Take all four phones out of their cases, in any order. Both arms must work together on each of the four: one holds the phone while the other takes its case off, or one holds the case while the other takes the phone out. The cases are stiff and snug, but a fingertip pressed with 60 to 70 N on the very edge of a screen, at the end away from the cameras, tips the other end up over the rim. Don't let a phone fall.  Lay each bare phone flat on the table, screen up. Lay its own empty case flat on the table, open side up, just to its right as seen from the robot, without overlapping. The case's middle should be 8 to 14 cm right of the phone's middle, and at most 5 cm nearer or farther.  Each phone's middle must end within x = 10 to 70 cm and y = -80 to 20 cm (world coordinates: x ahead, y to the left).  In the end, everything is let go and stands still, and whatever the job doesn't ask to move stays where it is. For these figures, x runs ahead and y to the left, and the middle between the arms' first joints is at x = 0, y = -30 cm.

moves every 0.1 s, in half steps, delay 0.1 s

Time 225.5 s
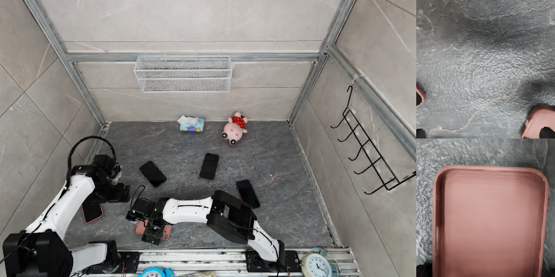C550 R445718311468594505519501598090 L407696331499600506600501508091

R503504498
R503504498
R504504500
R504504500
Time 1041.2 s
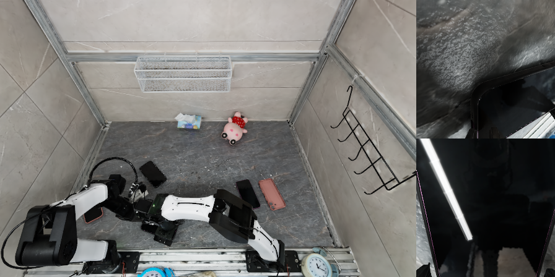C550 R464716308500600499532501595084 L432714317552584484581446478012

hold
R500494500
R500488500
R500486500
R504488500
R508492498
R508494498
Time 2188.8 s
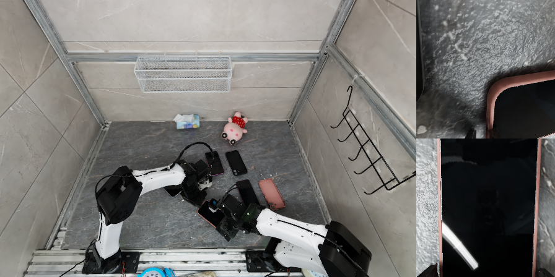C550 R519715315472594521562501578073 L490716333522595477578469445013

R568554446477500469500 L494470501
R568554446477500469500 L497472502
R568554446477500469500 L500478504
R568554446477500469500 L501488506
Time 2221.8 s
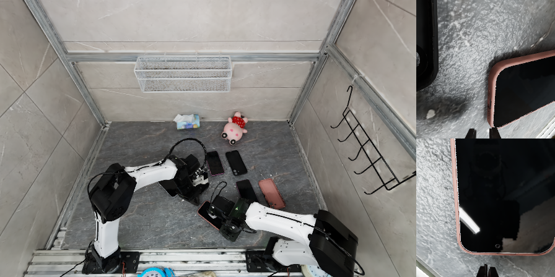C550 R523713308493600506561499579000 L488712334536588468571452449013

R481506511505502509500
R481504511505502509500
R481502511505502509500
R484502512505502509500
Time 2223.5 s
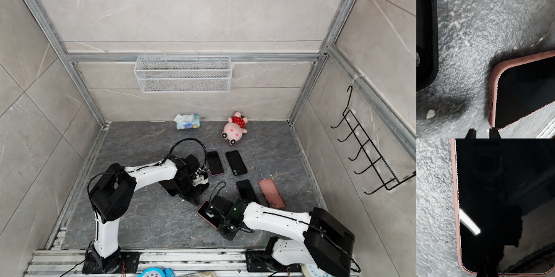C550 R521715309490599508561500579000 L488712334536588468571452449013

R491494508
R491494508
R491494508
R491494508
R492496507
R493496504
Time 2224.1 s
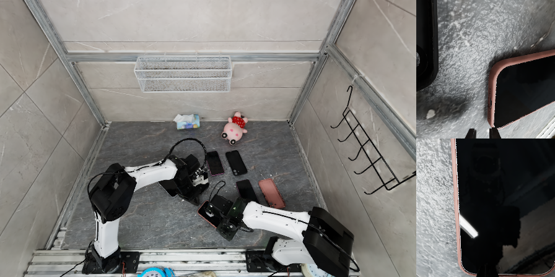C550 R520715310490599508561500579000 L488712334536588468571452449013

R498496501
hold
hold
R503498498
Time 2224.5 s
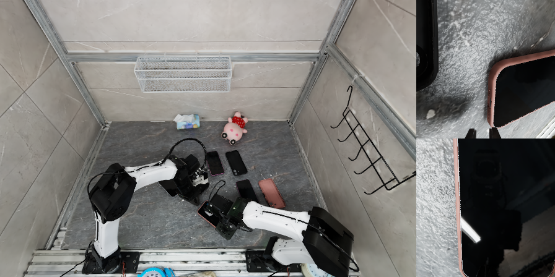C550 R519714310488599509561500579000 L488712334536588468571452449013

R503500498
R502500496
R504500495
R502500496
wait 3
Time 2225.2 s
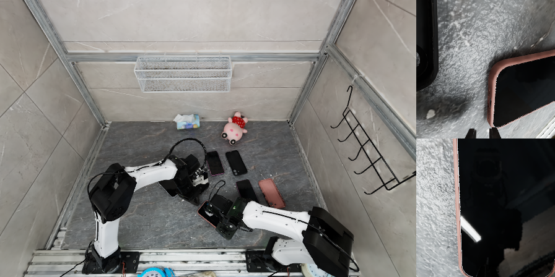C550 R520715310489599508561500579000 L488712334536588468571452449013

R500506500
R500512500
R500516500
R500520500
R503522498
R507520496
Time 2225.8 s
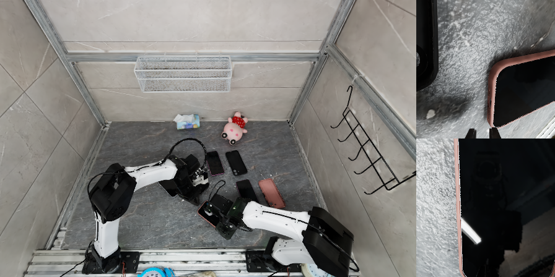C550 R519715311488599509561500579000 L488712334536588468571452449013

R507518496
R507518496
R507518496
R507518496
R507516496
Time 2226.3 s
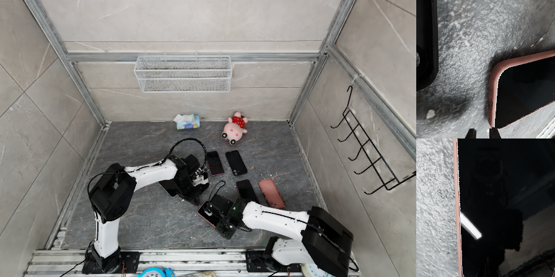C550 R519715311488599509561500579000 L488712334536588468571452449013

R507516496
R509514495
R509512495
R510510494
R510508494497500495500
R510506494497500495500
R512504493497500495500
R512502493497500495500
R515500494496500493500
R514500492496500493500
R514500492496500493500
R512500493497500495500
R512500493497500495500
R512500493496500493500
R512500493497500495500
R509500495
R505500497
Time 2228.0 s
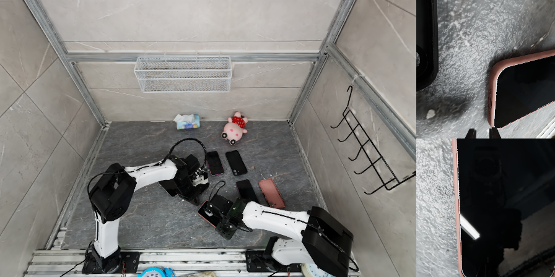C550 R519715310489599508561500579000 L488712334536588468571452449013

R503500498
R504500500
R503500501
R508494498498500497500
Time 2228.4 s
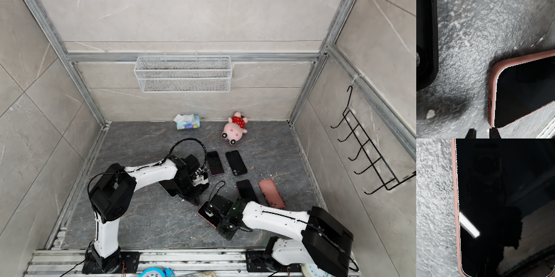C550 R520715310490599508561500579000 L488712334536588468571452449013

R515486494496500493500
R513480495497500495500
R508476498
R494484501504500507500
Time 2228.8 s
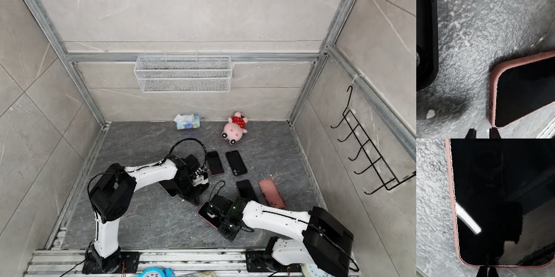C550 R524714308496600504561500579000 L488712334536588468571452449013

R481492507509500516500
R479496508509500516500
R483506507507502512500
R482510508506502510500
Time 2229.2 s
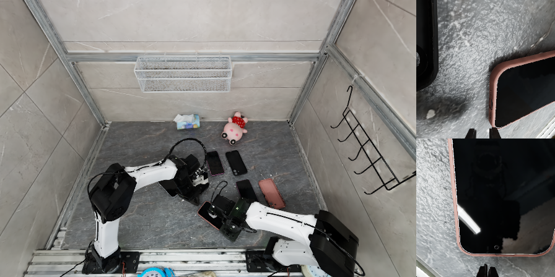C550 R524713308493600506561500579000 L488712334536588468571452449013

R482508508505502509500
R482506508505502509500
R480502509505502509500
R482502508505500509500
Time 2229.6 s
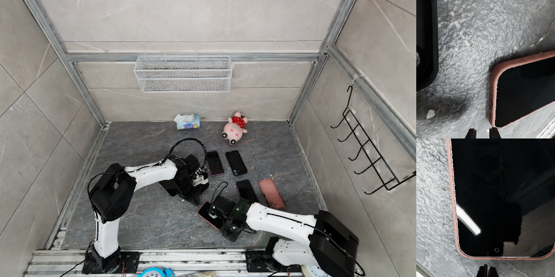C550 R524714308492600506561500579000 L488712334536588468571452449013

R483502507504500507500
R483502507504500507500
R485502506504500507500
R490502503
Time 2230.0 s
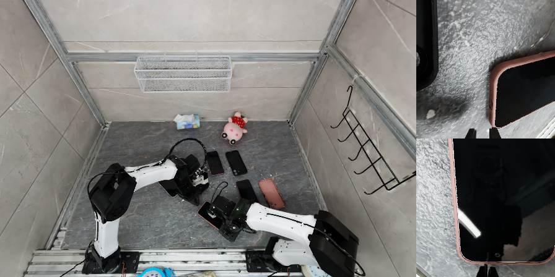C550 R522714308490599507561500579000 L488712334536588468571452449013

R495502503
hold
hold
hold
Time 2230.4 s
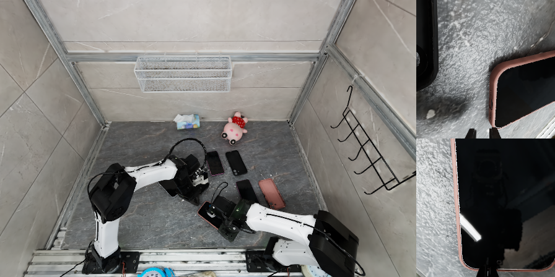C550 R521714309489599508561500579000 L488712334536588468571452449013

hold
R497500502
R492500507
R491500508
R489496509
R489494509
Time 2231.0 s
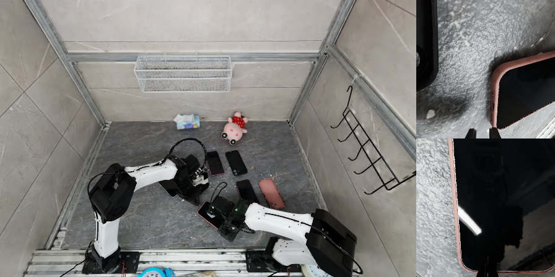C550 R522715309490599507561500579000 L488712334536588468571452449013

R489494509
R489494509
R489494509
R489494509
R490494506
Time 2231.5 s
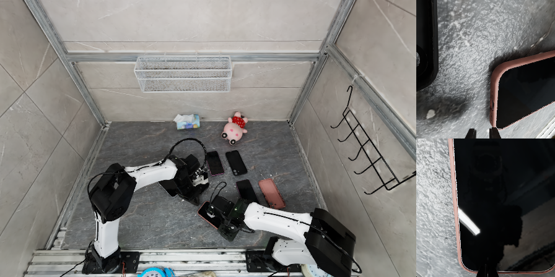C550 R521715309490599507561500579000 L488712334536588468571452449013

R491496505
R495496503
hold
hold
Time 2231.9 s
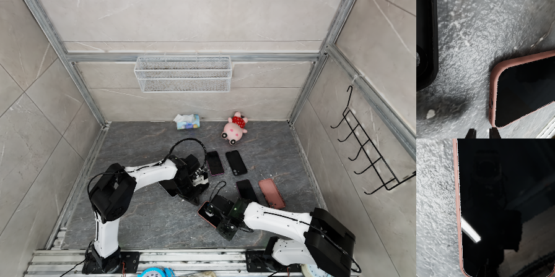C550 R520714310488599509561500579000 L488712334536588468571452449013

R505500497
R505500497
R505500497
R505500497
R503500498
hold
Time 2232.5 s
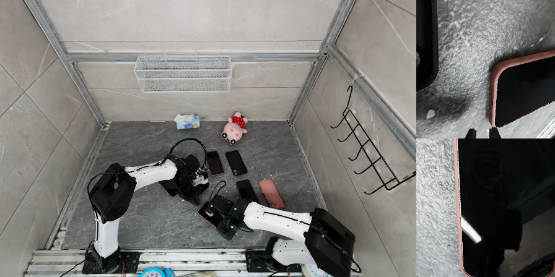C550 R520714310489599508561500579000 L488712334536588468571452449013

R503500498
R503500498
R503500498
hold
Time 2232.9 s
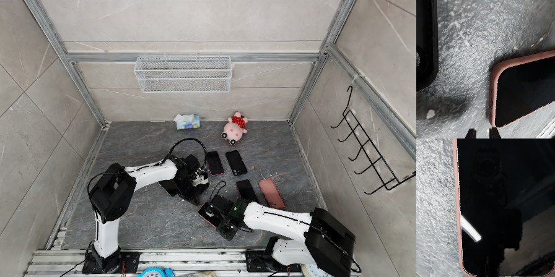C550 R520714310489599508561500579000 L488712334536588468571452449013

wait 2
R502506499
R502512499
R503518498
R503522498
R503520498
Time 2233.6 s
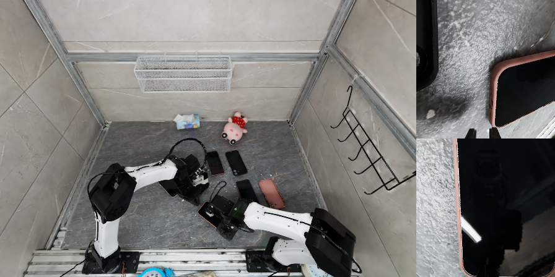C550 R520715310489599508561500579000 L488712334536588468571452449013

R503518498
R505516497
R505516497
R505516497
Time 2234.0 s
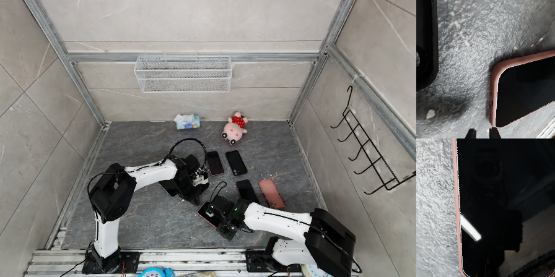C550 R520715310488599509561500579000 L488712334536588468571452449013

R505516497
R505516497
R505516497
R530524480492500486500
R554542466486502476500
R566552459483502471500
R582564450477502465500
R591568442475502461500
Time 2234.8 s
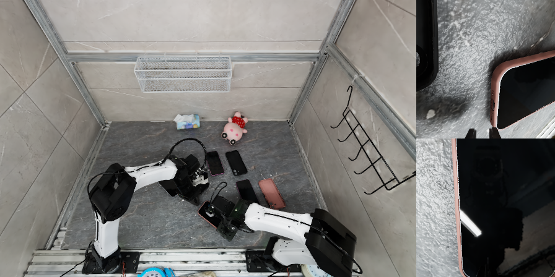C550 R520715310487599509561501579000 L488712334536588468571452449013

R595572440474500460500
R605576434471500454500
R604574432472502456500
R611576428470500453500
R611572428469500451500
R611570428470502453500
R607568430470502453500
R608566432470502453500
R615568428469502451500
R614566426469502451500
R614566426469500451500
R614566426469500451500
R614564426469502451500
R614564426469502451500
R614564426469502451500
R615564428469502451500
R615562428469502451500
R613562427469502451500
R613562427469500451500
R613560427469502451500
R614560429469502451500
R613560427469502451500
R500500500500500500500
hold
R505502497
R512508493496500493500
R514506492496500493500
R513504490496500493500
R513502490496500493500
R514502492496500493500
R518512494498502492500
R519528496497502490500
R525542492496502489500
R529552490495500487500
R531558489495500487500
R527556491496500489500
R531560489495502487500
R534564487495502484500
R535564484495502484500
R537564483493502483500
R538564482493502483500
R539562484494502482500
R538562482493502483500
R538562482493502483500
R538560482493502483500
R538558482493502483500
R540556481493502483500
R500500500500500500500
hold
R503502498
R507506496
R509504495
R509502495
R509502495
R509502495
R509502495
R509502495
R509502495
R509502495
R509502495
R509502495
R509502495
R509502495
R519508489495500491500
R528512484493500488500
R534516478491500484500
R534516478491500484500
R539520475490500483500
R543522475489500481500
R547524473488500479500
R551526468487500478500
R554530466486500476500
R558530464485500474500
R559530466485500474500
R558530464483500475500
R558530464483500475500
R556530465485500474500
R556530465485500474500
R556530465486500476500
R556528465486500476500
R556528465486500476500
R558530464483502475500
R562534464484502472500
R565538460483500471500
R568540458483500471500
R572542456483500471500
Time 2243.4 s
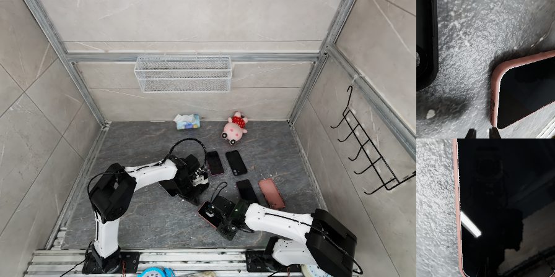C550 R520715310487599509561501579000 L488712334536588468571452449013

R573544455482502469500
R575546454481500467500
R574544457481502467500
R574544457481502467500
R573544455481500467500
R573544455481500467500
R573544455481500467500
R573544455481502467500
R573544455481502467500
R574544457481502467500
R575548454481500467500
R578552452478500466500
R582556450477500465500
R583560447477500465500
R583560447477500465500
R583560447477500465500
R585560448477500465500
R585560448477500465500
R585560448477500465500
R584560446477500465500
R584560446479500464500
R584560446479500464500
R573552455481502467500
R562546464484502472500
R555540470487502478500
R545536474488502479500
R541534476489502481500
R541532476489502481500
R540532477492502482500
R537532481493502483500
R532528484494502485500
R530526487495502487500
R524524490496502489500
R523524489496502489500
R523524489496502489500
R523524489496502489500
R524524490496502489500
R524524490496502489500
R523524489496502489500
R523524489496502489500
R523524489496502489500
R524524490496502489500
R524524490496502489500 L502500499495486503500
R523524489496502489500 L503500501489472509500
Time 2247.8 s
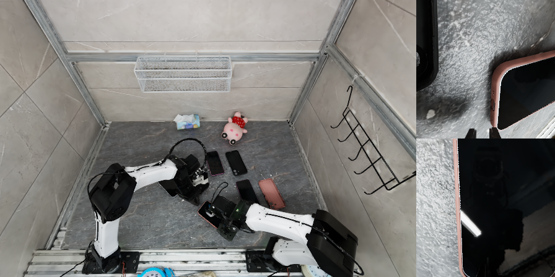C550 R520715310486599509561501579000 L488712334536588468572452449013

R523524489496502489500 L503500501485462514540
R523524489496502489500 L503500501483456515540
R524524490496502489500 L504500502481452516540
R524524490496502489500 L505500501481452516537
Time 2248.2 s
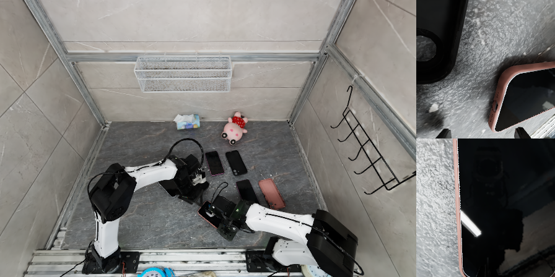C550 R520715310486599509561501579000 L488712334536587467583454468061

R523524489496502489500 L505498501482450517527
R523524489496502489500 L508498502482450517509
R523524489496502489500 L508498502482450517500
R524524490496502489500 L509498504484450516500
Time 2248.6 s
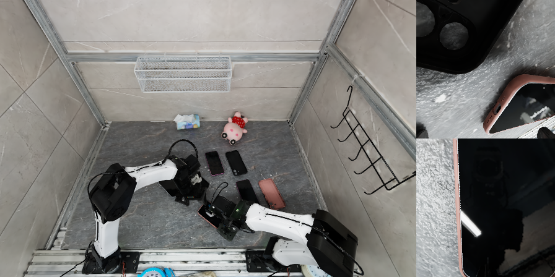C550 R520715310486599509561501579000 L488712334536587467590458489088

R524524490496502489500 L509498507484450516500
R523524489496502489500 L510498508484450516500
R523524489496502489500 L509496507484452516500
R523524489496502489500 L509496507485452518500
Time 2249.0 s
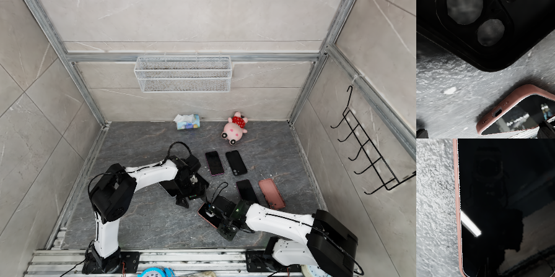C550 R520715310486599509561501579000 L489712333537587467593467517088

R524524490496502489500 L510496508485450518500
R524524490496502489500 L510496508483450519500
R523524489496502489500 L510496508482450517500
R523524489496502489500 L510498508482450517500
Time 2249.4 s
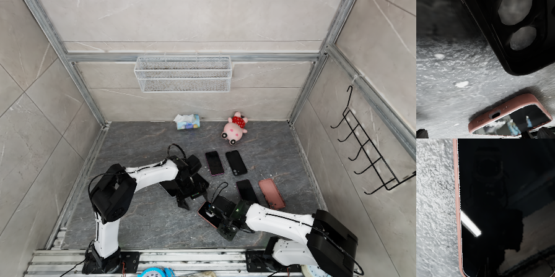C550 R520715310486599509561501579000 L490711334537587469589476540088

R523524489496502489500 L509500507482450520500
R524524490496502489500 L507502505482450520500
R524524490496502489500 L506502503482450520500
R523524489496502489500 L503504501480450521500
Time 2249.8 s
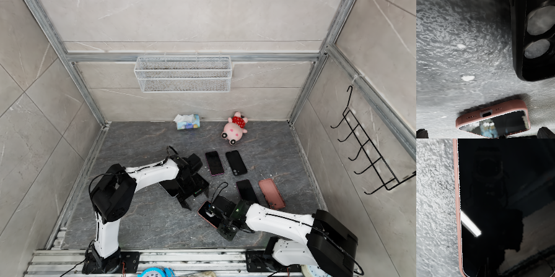C550 R520715310486599509561501579000 L492710335538587470580485558088

R523524489496502489500 L504504502480450521484
R523524489496502489500 L504504502480450521484
R524524490496502489500 L510508497491462524491
R524524490496502489500 L513512490502476527500
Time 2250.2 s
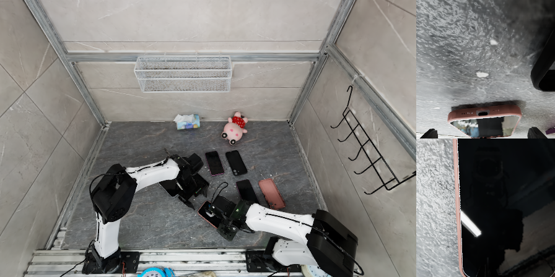C550 R520715310486599509561501579000 L493710335537588471564498577073

R523524489496502489500 L515512486509486527500
R523524489496502489500 L512512488511490526500
R523524489496502489500 L506512494511490526500
R524524490496502489500 L502514499512492525500
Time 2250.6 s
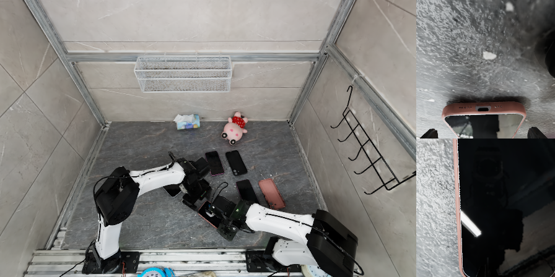C550 R520715310486599509561501579000 L496710332530592476562500578073

R524524490496502489500 L503514498512492525500
R523524489496502489500 L502514496511494523500
R523524489496502489500 L499512498508494518500
R523524489496502489500 L494510501505494513500
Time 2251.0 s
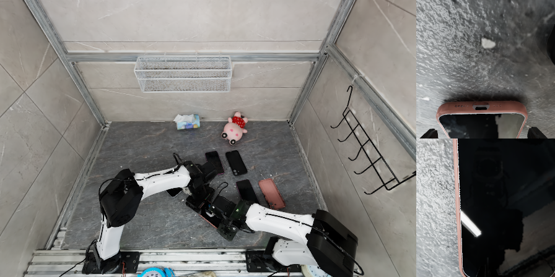C550 R520715310486599509561501579000 L499712331522596482562501579073

R524524490496502489500 L491508505503494510500
R524524490496502489500 L491506505502496508500
R523524489496502489500 L492506502501496509500
R523524489496502489500 L494506501500496507500
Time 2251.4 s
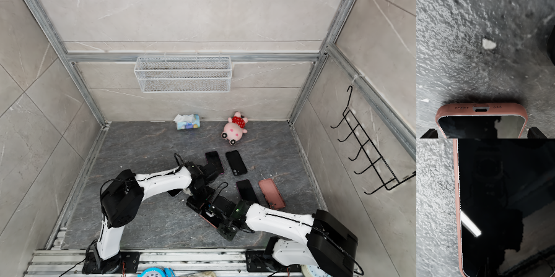C550 R520715310486599509561501579000 L498712331520597484560501580073

R523524489496502489500 L496506500500498504500
R524524490496502489500 L497504499
R524524490496502489500
R523524489496502489500
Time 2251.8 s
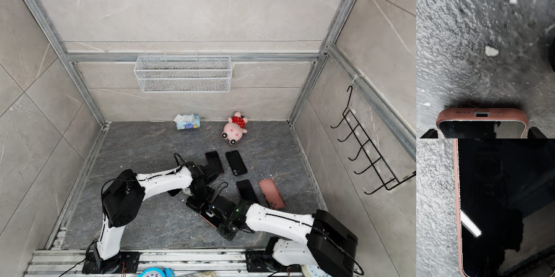C550 R520715310486599509561501579000 L498713331518597484560502580073

R523524489496502489500
R523524489496502489500 L502502496
R524524490496502489500 L504502495
R524524490496502489500 L505502493
R523524489496502489500 L506502494
R523524489496502489500 L504502495
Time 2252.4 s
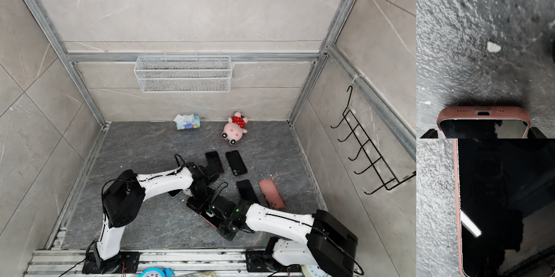C550 R520715310486599509561501579000 L498713331518597484560502580073

R523524489496502489500
R524524490496502489500
R524524490496502489500
R523524489496502489500
R523524489496502489500
R523524489496502489500
R524524490496502489500
R524524490496502489500 L501506502
R523524489496502489500 L501510502
R523524489496502489500 L500514500
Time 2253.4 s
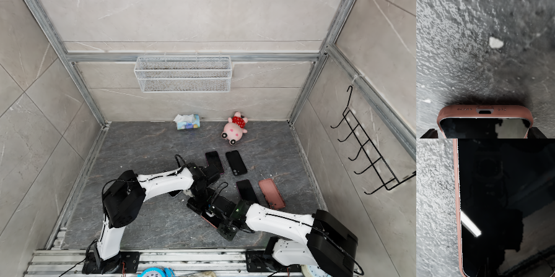C550 R520715310486599509561501579000 L498713330518597484560502580073

R523524489496502489500 L498514501
R524524490496502489500 L497516499
R524524490496502489500 L496518498
R523524489496502489500 L496518498
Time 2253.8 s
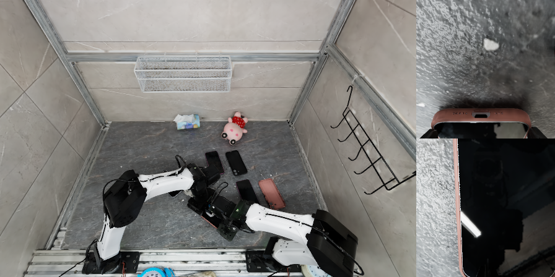C550 R520715310486599510561501579000 L499714331519597484560501580073

R523524489496502489500 L495516499
R523524489496502489500 L494514497
R524524490496502489500 L494514497
R524524490496502489500 L494514497
R523524489496502489500 L494514497
R523524489496502489500 L494514497
R523524489496502489500 L494512497
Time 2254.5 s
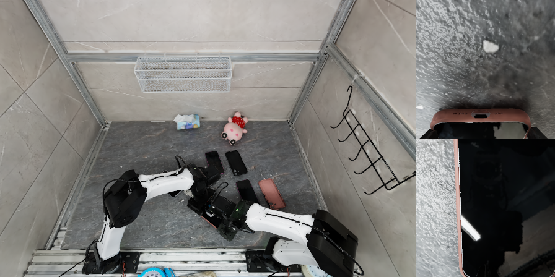C550 R520715310486599510561501579000 L499714331519597485560501580073

R524524490496502489500 L494512497
R524524490496502489500 L494504497
R523524489496502489500 L494496497
R523524489496502489500 L494488497
R523524489496502489500 L496482498
R524524490496502489500 L499482494
R523524489496502489500 L501484490
R523524489496502489500 L501484490
R523524489496502489500 L501484490
R524524490496502489500 L501484490
R524524490496502489500 L501484490
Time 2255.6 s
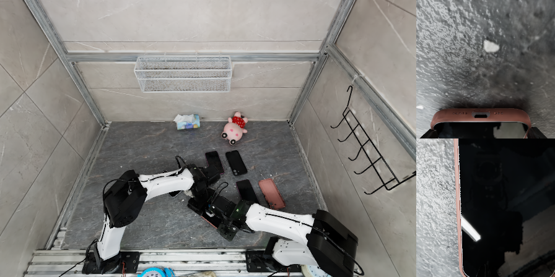C550 R520715310486599510561501579000 L499714331519597485559501580073

R523524489496502489500 L499484491
R523524489496502489500 L499484491
R523524489496502489500 L500486493
R524524490496502489500 L500486496
